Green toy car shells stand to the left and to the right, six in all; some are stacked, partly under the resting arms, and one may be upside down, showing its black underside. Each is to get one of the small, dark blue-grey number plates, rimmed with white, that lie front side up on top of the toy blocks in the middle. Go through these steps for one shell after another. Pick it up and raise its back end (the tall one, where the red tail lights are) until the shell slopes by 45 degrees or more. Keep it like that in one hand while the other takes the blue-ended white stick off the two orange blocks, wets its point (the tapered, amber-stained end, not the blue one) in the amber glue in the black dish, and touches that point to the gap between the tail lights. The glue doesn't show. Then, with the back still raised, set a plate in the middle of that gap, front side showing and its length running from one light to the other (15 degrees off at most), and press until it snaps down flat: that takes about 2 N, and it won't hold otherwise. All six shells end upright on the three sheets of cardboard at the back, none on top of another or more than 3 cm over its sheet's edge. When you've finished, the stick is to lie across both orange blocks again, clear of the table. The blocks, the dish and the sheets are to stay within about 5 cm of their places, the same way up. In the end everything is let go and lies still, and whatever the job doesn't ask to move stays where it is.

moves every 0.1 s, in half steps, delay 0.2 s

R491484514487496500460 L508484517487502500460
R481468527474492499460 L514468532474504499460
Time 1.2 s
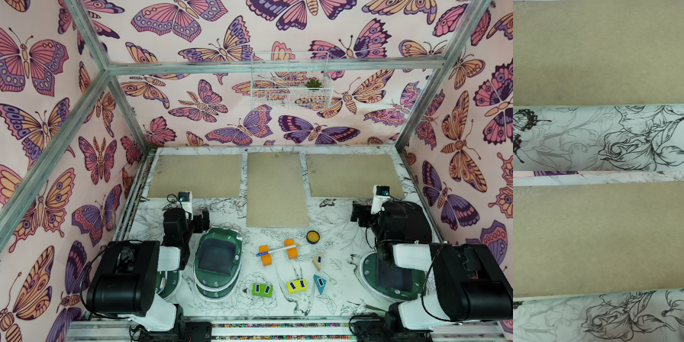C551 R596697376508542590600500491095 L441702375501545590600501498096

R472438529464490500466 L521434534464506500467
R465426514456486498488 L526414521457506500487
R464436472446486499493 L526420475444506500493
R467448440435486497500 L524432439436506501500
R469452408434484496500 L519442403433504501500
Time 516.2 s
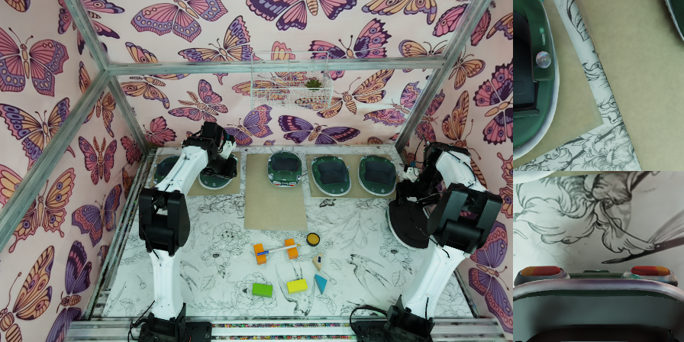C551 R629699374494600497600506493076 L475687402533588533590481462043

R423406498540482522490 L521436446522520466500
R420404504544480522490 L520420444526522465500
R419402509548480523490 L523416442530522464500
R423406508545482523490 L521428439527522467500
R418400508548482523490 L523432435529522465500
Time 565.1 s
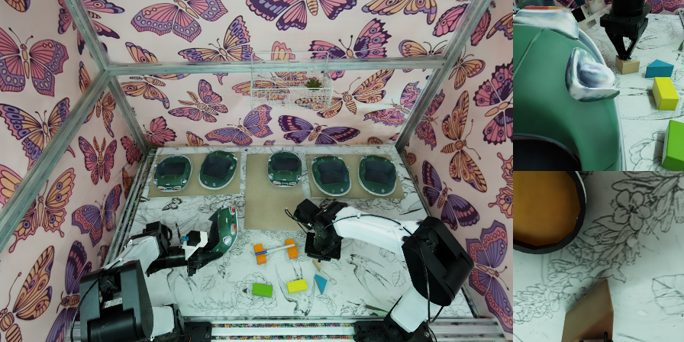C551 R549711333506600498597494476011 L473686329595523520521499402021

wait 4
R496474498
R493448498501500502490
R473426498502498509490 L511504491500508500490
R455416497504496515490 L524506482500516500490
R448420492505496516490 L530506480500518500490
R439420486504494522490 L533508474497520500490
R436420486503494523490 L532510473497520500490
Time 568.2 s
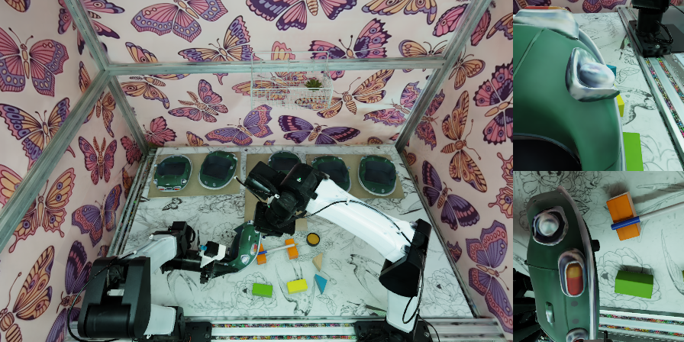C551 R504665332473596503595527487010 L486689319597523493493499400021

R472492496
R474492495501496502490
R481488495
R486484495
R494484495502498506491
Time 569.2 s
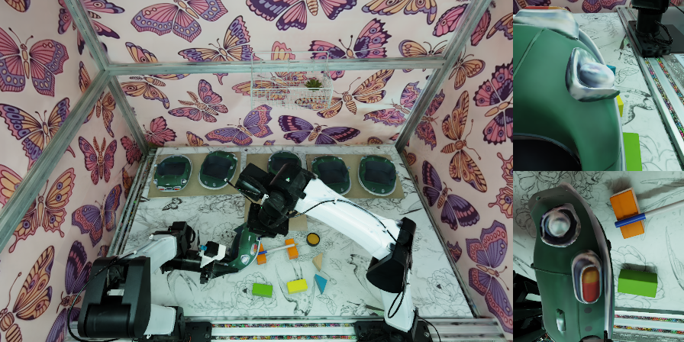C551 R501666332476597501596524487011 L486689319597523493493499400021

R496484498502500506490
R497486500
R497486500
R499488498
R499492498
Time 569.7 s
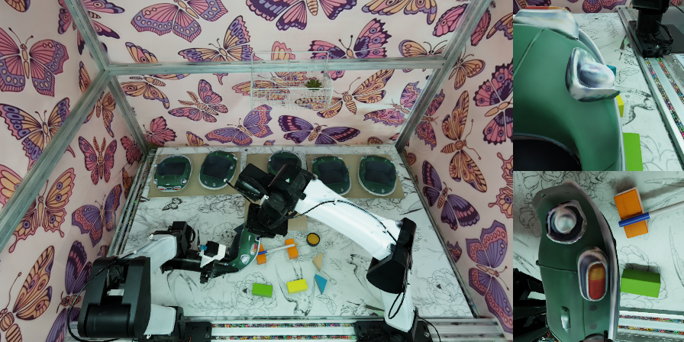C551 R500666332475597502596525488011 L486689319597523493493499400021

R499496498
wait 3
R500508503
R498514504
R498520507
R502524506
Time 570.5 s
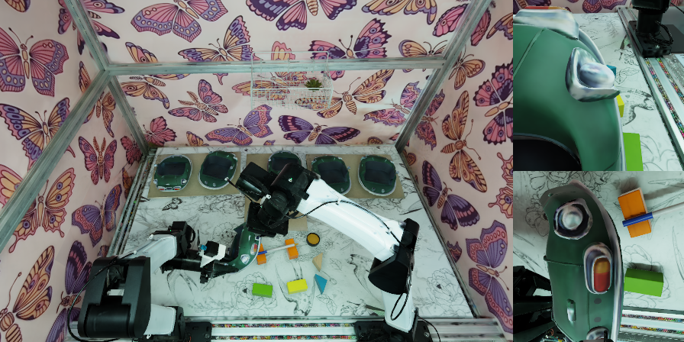C551 R500664332473596503595527488011 L486689319597523493493499400021

R501526504
R501526504
R499526506
R501522504
R502516503
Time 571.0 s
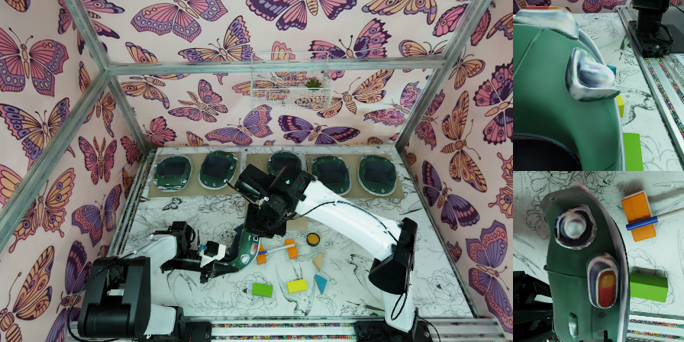C551 R499667332472596503595528488011 L486689319597523493493499400021

R501512504
R501512504
R501512504
R501512504
R501512504
R500510503
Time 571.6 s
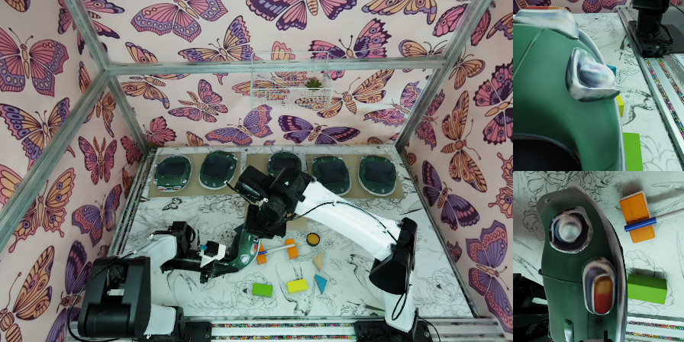C551 R499668332473596503595527488011 L486689319597523493493499400021

R498506501
hold
hold
hold
R499506498
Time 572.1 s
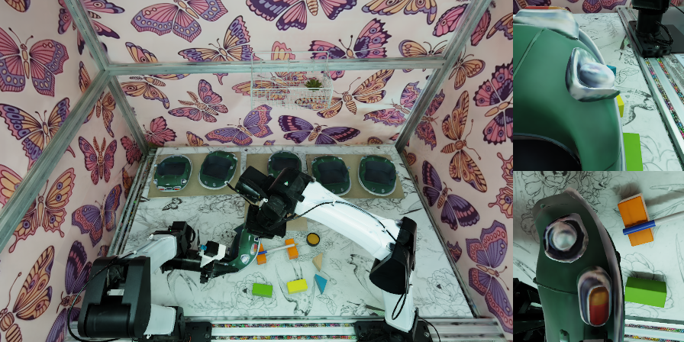C551 R499669333473596503595527487011 L486689319597523493493499400021

R496512498
R494516499
R493520500
R494516499
R494512499
R494510499
R494510499
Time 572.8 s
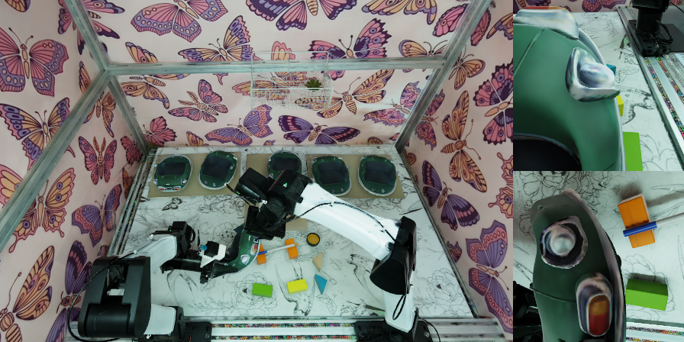C551 R499671333473596503595527487011 L486689319597524493493499400021

R494510499
R494510499
R494510499
R494510499
R494508499
R494508499
R494506499
R494506499
R496506498
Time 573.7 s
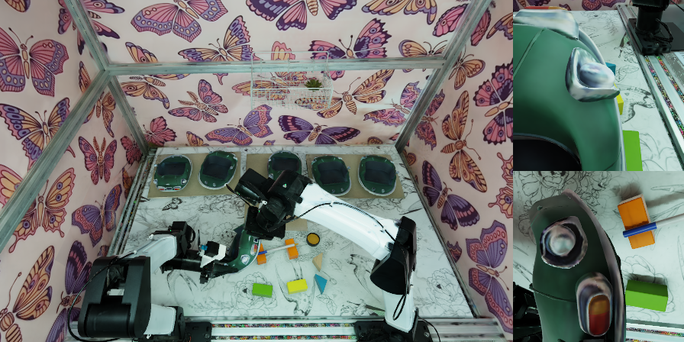C551 R499671333473596503595527487011 L485689319597524493493498400021

R496506498
R496506498
R496506498
R497506500
R497506500
R497506500
R497506500
R499506498
R499506498
R499500498
R502496499
R503490498
R506486498
R506486498
R506488498
R508490497
R508490497
R508490497
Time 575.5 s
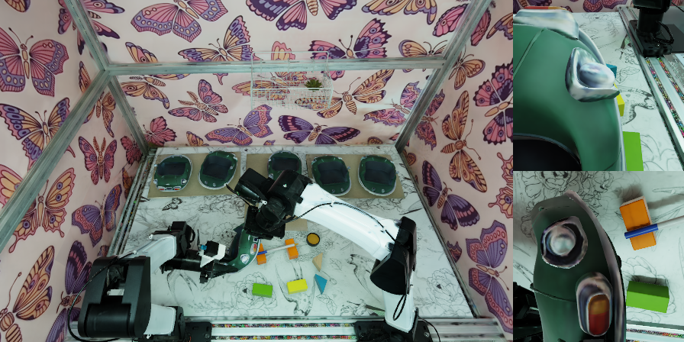C551 R498671333473596504595527487010 L485689319597523493493499400021

R508490497
R508492497
R508496497
R508498497 L499506498
R508498497 L499506498
R508500497 L499506498
R506500498 L499506498
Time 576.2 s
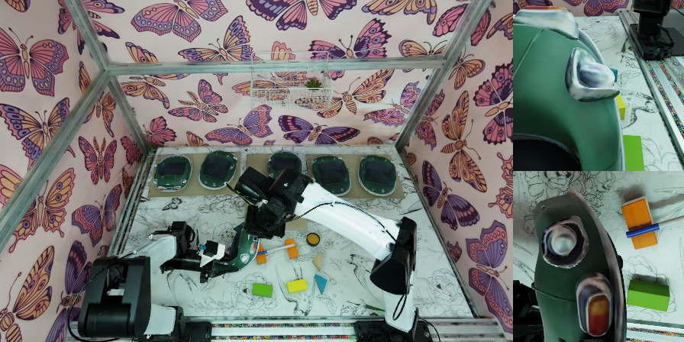C551 R498670333472596504595528488010 L486688319597522493493500400021

R506500498 L499506498
R506500498 L499506498
R504498499 L499506498
L499506498
R503500500 L499506498
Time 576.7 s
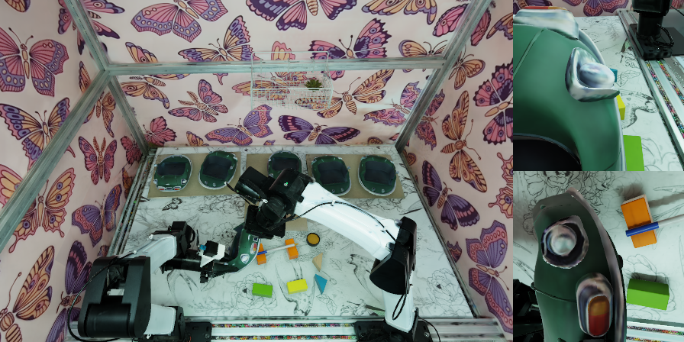C551 R499670333472596503595528488010 L486688319597522493493500400021

R500502500 L499506498
R500502500500500500515 L499504498
R502502499500500500514 L499504498
R502502499500500500512 L499506498
R508504501 L497504500
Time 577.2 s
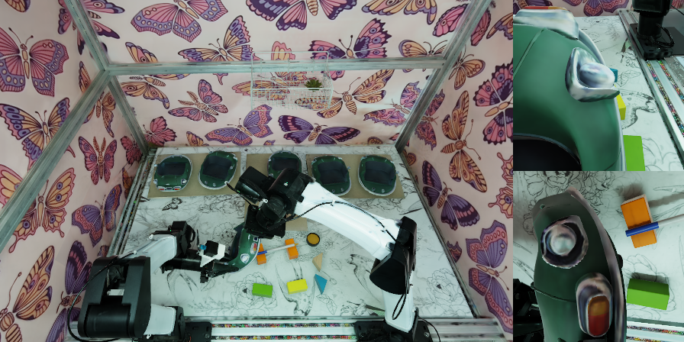C551 R498670333471596503595529488017 L486688319597522493493500400021

R508504501 L499504498
R508504501 L499504498
R514494499 L499504498
R520484500 L499504498
R530458497501502502500
R538432494502500506500
R537432492502500506500
R532438493505502506500
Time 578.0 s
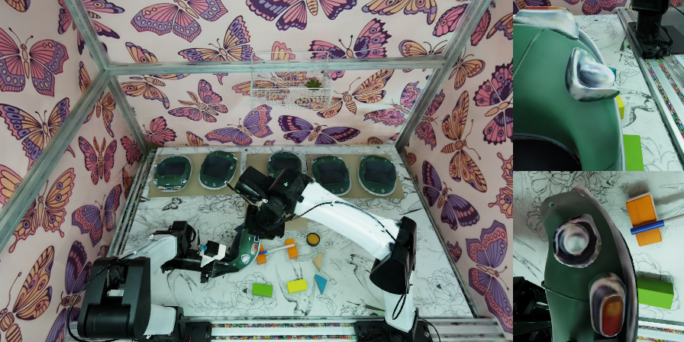C551 R498669333471596502595529488023 L486688319597523493492500400021

R518448501507502510500
R506460508510502510500
R501464512509502508500
R500466513510502510500
R500466513509502511500
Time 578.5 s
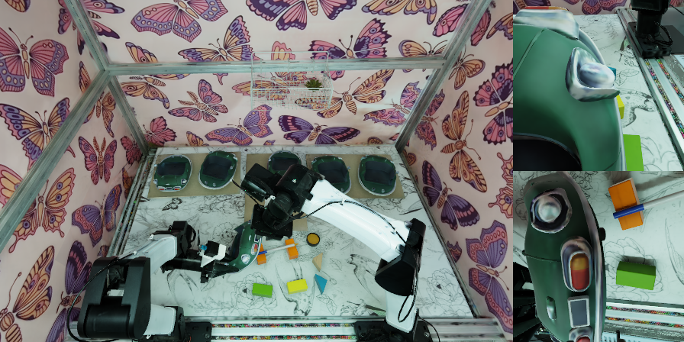C551 R503665330473596499596527488023 L486688319597523493492500400021

R500474510507502510500
R497484510505502506500
R492494506
R492502506
R495506504
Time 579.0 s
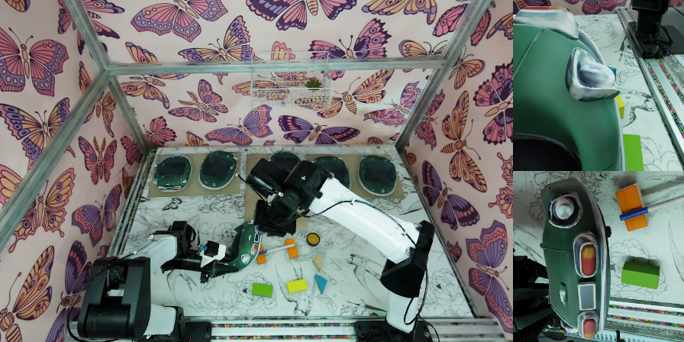C551 R503661331469595502594531488023 L486688319597523493493500400021

R497510502
R498512501
R498512501
R500512500
R500512500
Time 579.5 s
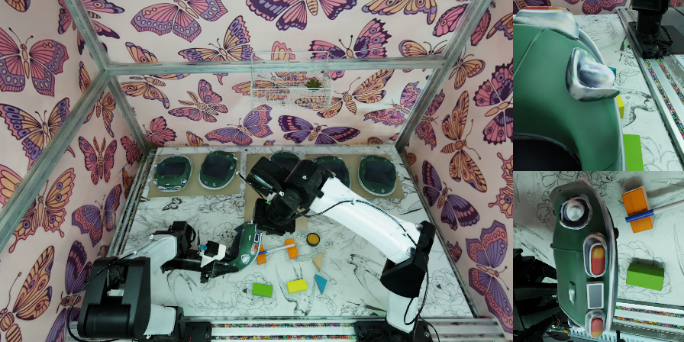C551 R503660331467594503594533488023 L486689319597523493493500400021

R500510500
R500510500
R502506499
hold
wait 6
R519488521508498504521 L501500522497504515490
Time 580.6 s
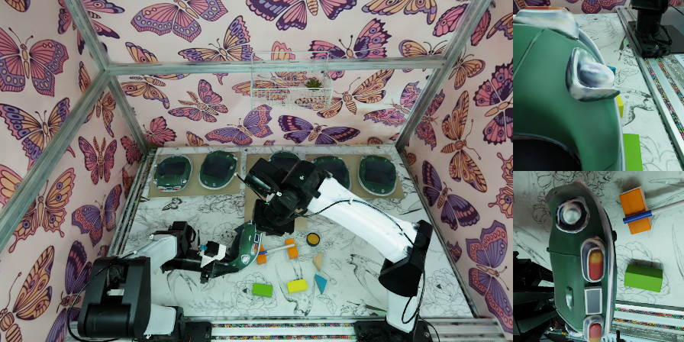C551 R503661332469595503594531488023 L486689319597523493493499400021

R536476543519496508521 L504502545495508529490
R534472542519496508511 L504498545496508528490
R539450548528492514500 L505498546498508530490
R542440551532490516500 L504502538493508530490
R550442555535488516500 L504502545493508533490
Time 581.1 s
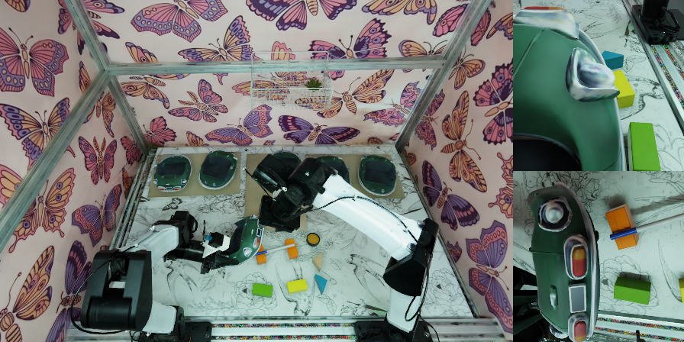C551 R507662337469595506594531488043 L486689324594533490491498400021

R557442562538488514500 L505498549494508535490
R559442561541488511500 L504498548495508536490
R558442556543486510500 L502498546495506536490
R538452539534488509500 L502500532496504528490
R540450540538488506500 L502500532496502528490
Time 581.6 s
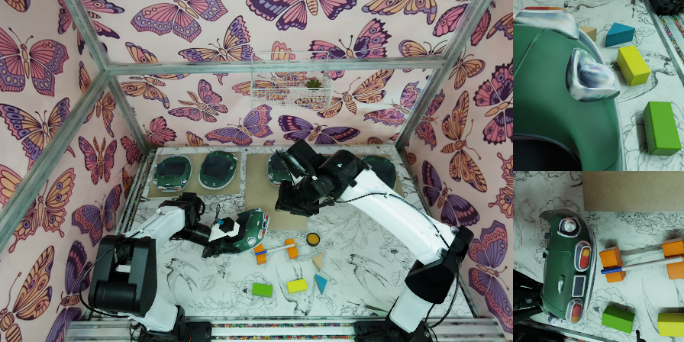C551 R520655348463590523592538498043 L486689334584552484486492401021

R547448542539490505500 L502498536499502531490
R560446545542490503500 L507496548500504536490
R572438548547492502500 L514500557504502538490
R571436544550492499500 L521508557502500539490
R566440540549492498500 L523514553504498538490
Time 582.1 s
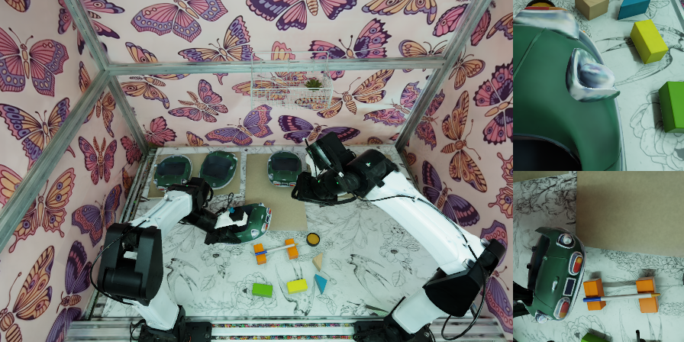C551 R532650355462584538592538507043 L487689342573566481485488402021

R568442536549492495500 L533520560508496540490
R570442535550492492500 L542522568510492540490
R566444530547494492500 L545520572514492537490
R563440527547494489500 L554518577520488533490
R564442524546494488500 L556516580524484532490
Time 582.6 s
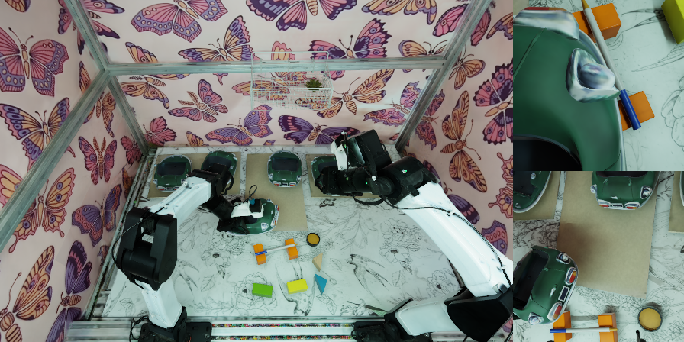C551 R548644361466576556594531515043 L494694350555581480486485402021

R564444521545496486500 L562512584526484531490
R568444516545498483500 L570510585531482527490
R570442512547498482500 L574510584531480524490
R564444511544498482500 L568508576531478521490
R566444507544500479500 L555514569528480514490
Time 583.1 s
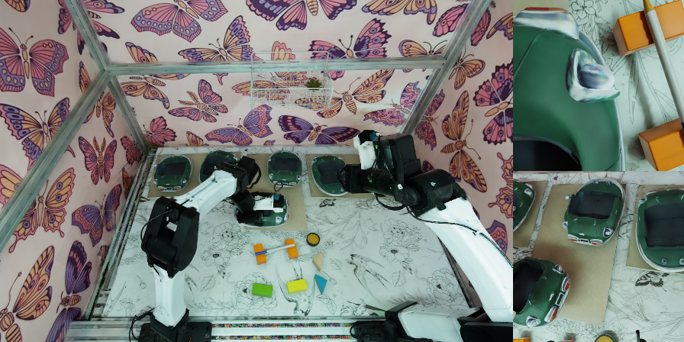C551 R561640363472567569596520519043 L504698359541590487492490401021

R560444507543500477500 L541516560526484508490
R555448503539500478500 L529516551524486505490
R538450506533500484500 L525506546521490501490
R518458507526498491500 L522510541520492500490
R503466508519496495500 L520516535517494499490
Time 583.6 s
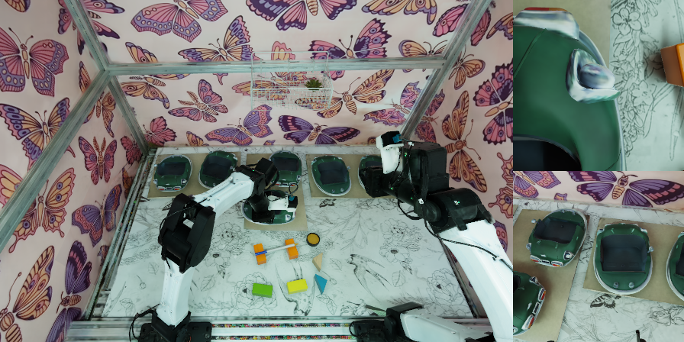C551 R574635362483556581598505518043 L511704364533594496499496400021

R500470507515496496500 L519520531516494498490
R499470506514496499500 L517518525514496499490
R499472506514498499500 L518514524514496499490
R499472506513498500500 L519512525514496499490
R498476504511498501500 L519512525513496497490
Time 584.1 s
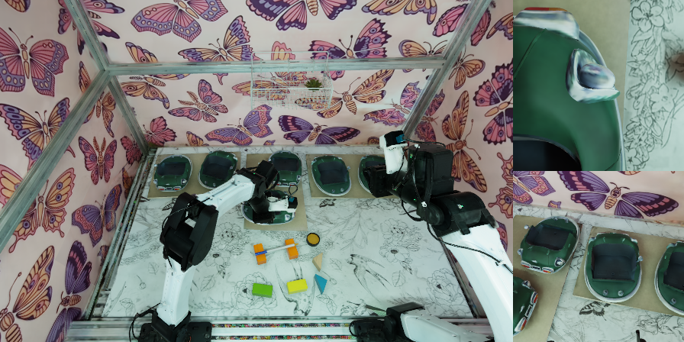C551 R576634363484553583598500519043 L511708366532595499501498400021

R498480501508498501500 L518516524513496497490
R497488500 L517518522512496499490
R499494498 L515516519510496500490
L512512516508496501490
L511512514508496501490
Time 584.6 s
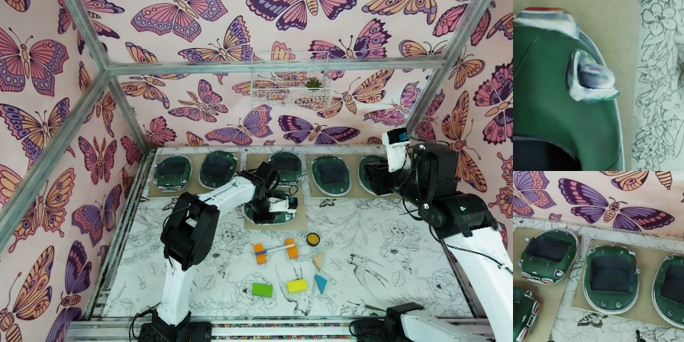C551 R576631364484548586598499519043 L512710367533594501501501400021

L510510513508496501490
L510510513507496502490
L509510511507496502490
L507508510505498504490
L506508508
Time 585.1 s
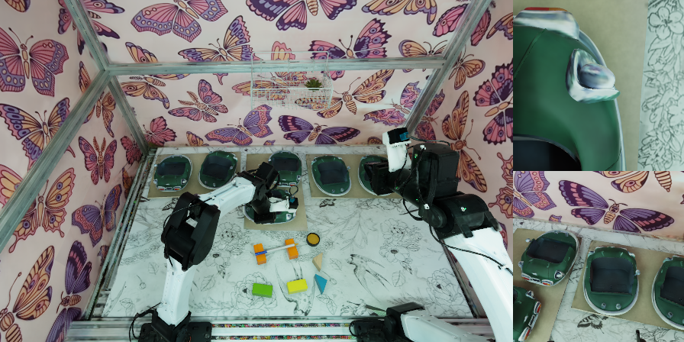C551 R576630364484548586598499519043 L513710368534594503501502400021

L502506506
L500504503
L497504500
L497502500
L497502500
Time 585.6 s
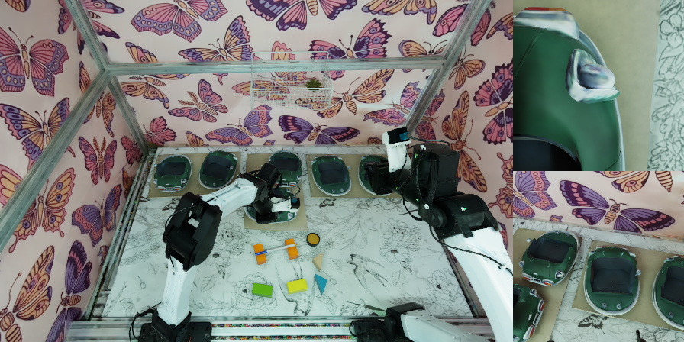C551 R576630364483548586598499519043 L514711369534594505501505400021

L497502500
L496502498
L496502498
L496502498
L496502498
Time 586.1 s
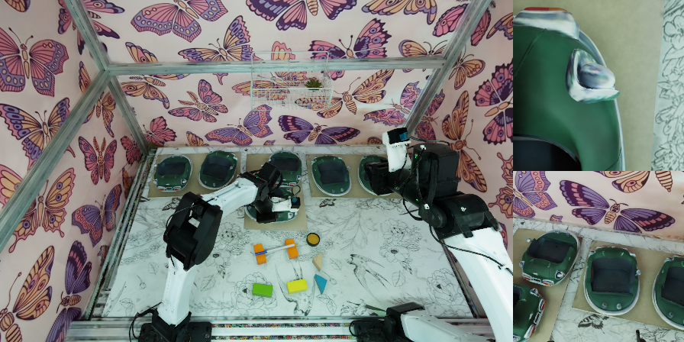C551 R576630363483548586598499519043 L514711370534594506501506400021

L496502498
L498500497
hold
L498500497500500500518
L498500497500498500518
L498500497500498500516
L503494500
L506490505
L506488505504502495500
L508462504504502495500
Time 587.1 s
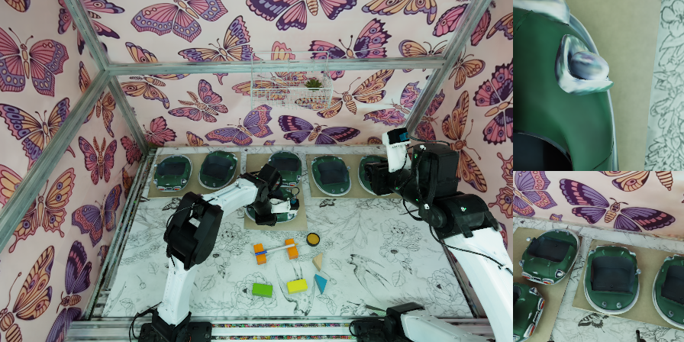C551 R576631363483548586598499519043 L512712368531595504503503400037

L508436504504502495500
L506408505504500495500
L506382511507498492500
L489368516511488489507
L471364518515476486507
L454366522516464485500
L440372531519456485500
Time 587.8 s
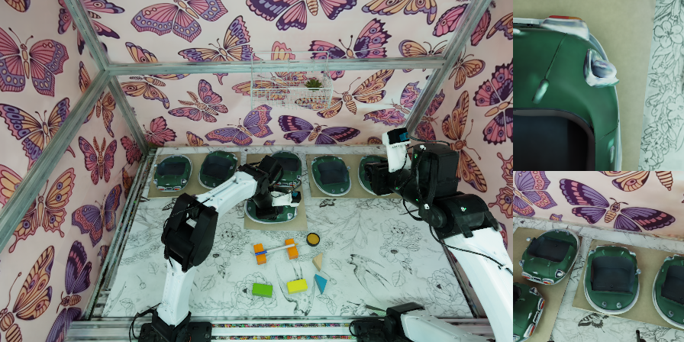C551 R576631363483548586598499519043 L513701369532595506505504400042

L432382530521450484500
L430392524521450484500
L429396519519450483500
L431392522523450480500
L432392520524448479500
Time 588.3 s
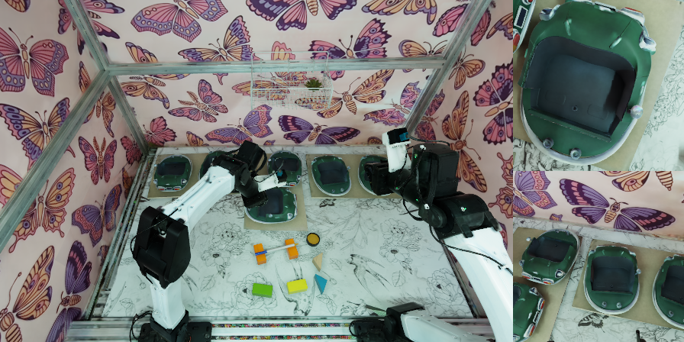C551 R576631363483548586598499519043 L502681372535591523531512406044

L429394516526448478500
L430394514527450477500
L429396512526450475500
L429396506528450474500
L428398502528450474500
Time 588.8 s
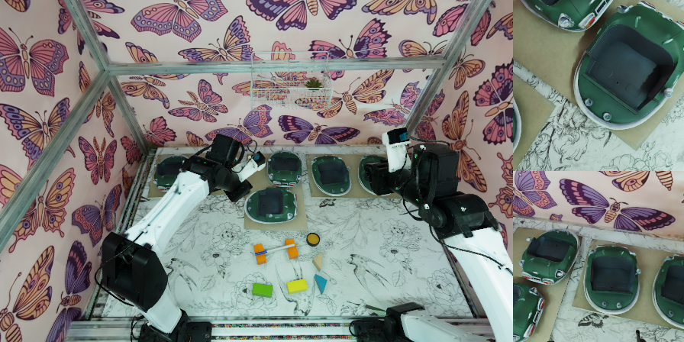C551 R576631363483548586598499519043 L487664373534583545562516423044

L429400496529452472500
L428400495531452471500
L427402490531452471500
L427402488531452471500
L428404485532454470500
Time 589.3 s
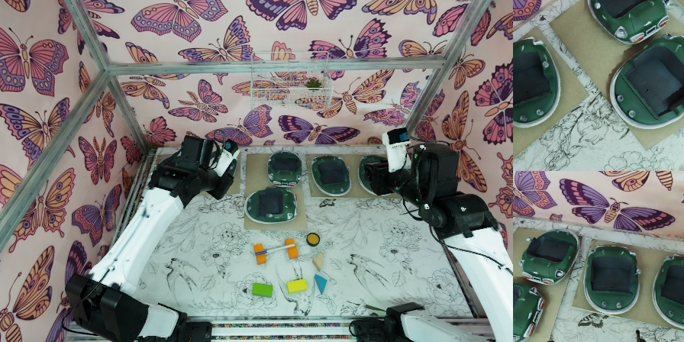C551 R576631363483548586598499519043 L474650370530572563583512446044

L427408480532454470500
L428410475533456467500
L428410472534456469500
L449428483527468477500
L469446496522480486500
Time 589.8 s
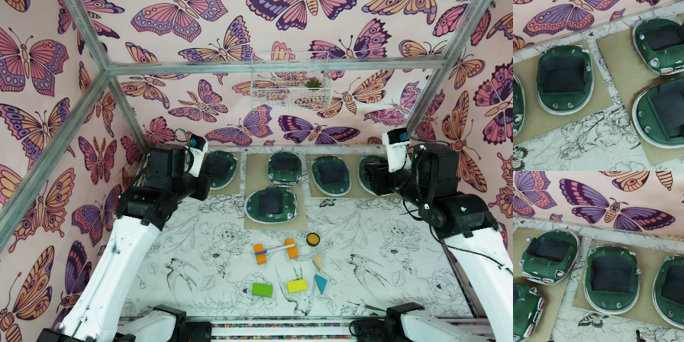C551 R576631363483548586598499519043 L462639364523559577595504468044

L486464508517488492500
L490474510512492496500
L489472509513492497500
L490472507513494497500
L490474507512496499500
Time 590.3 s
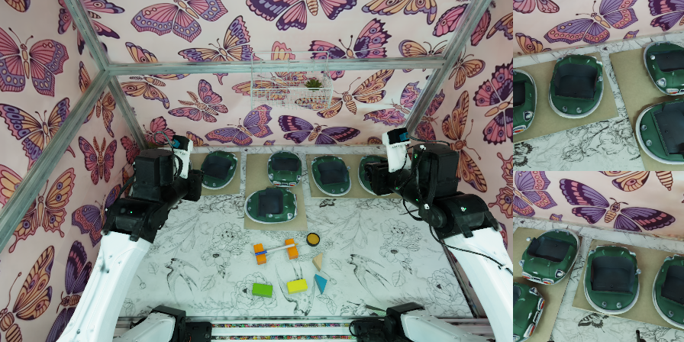C551 R576631363483548586598499519043 L459635362519553582598498478044

L492478503510498500500
L496484501507498500500
L499490498
L500496497
hold
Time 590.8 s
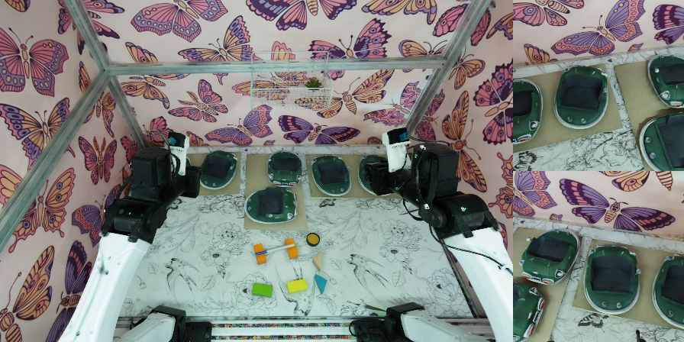C551 R576631363483548586598499519043 L457632363518549586598499480044

L502504499
L502506499
L502504499
L502506499
L502504499
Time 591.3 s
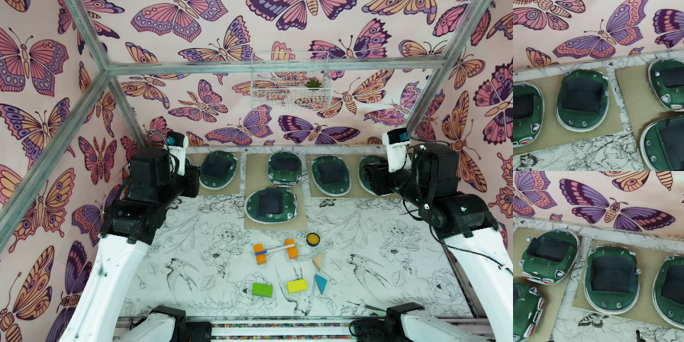C551 R576631363483548586598499519043 L457631363518548586598499481044

L502504499
hold
hold
hold
hold
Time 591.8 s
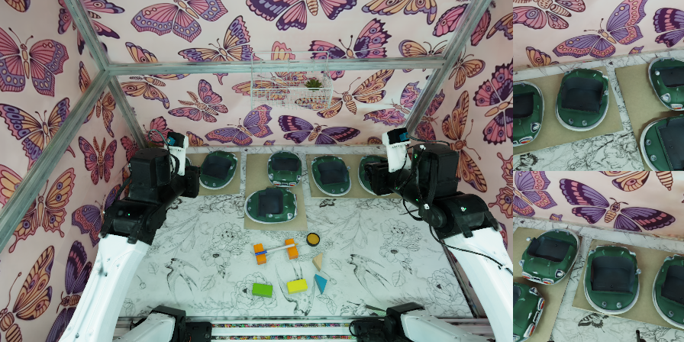C551 R576631363483548586598499519043 L457631363518548586598499481044

hold
hold
hold
hold
hold
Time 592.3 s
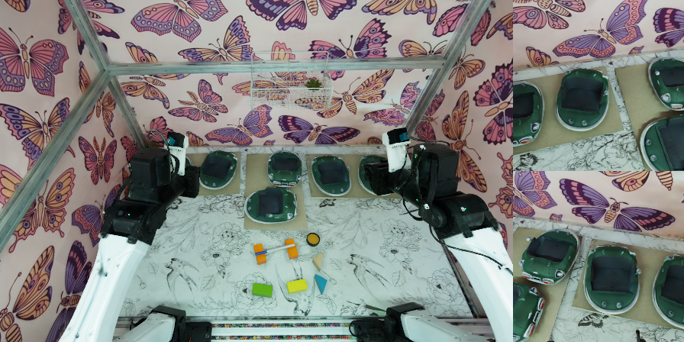C551 R576631363483548586598499519043 L457631363518548586598499481044

done
